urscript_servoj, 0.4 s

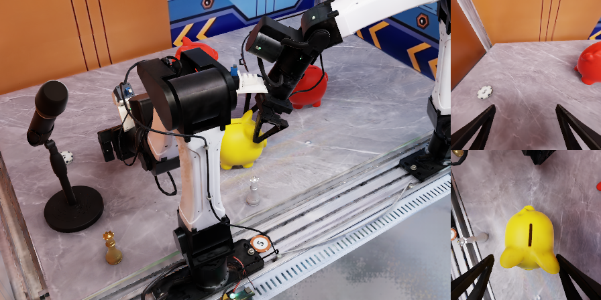R joints 56 102 76 -37 -8 -9, 221 66 101, 15 45 -88, 92 -38 -3, 95. L joints -4 91 21 45 -9 0, 382 308 67, 91 11 -40, 9 -99 -8, 95. Camera -416 520 712, 64 -39 -66, -52 -86 0
servoj([0.9856, 1.7779, 1.3184, -0.6400, -0.1350, -0.1552]) # right
rq_move(0) # right
servoj([-0.0695, 1.5857, 0.3618, 0.7931, -0.1487, 0.0011]) # left
rq_move(0) # left

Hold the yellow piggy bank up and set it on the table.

servoj([0.9912, 1.8181, 1.3242, -0.5936, -0.1016, -0.1343]) # right
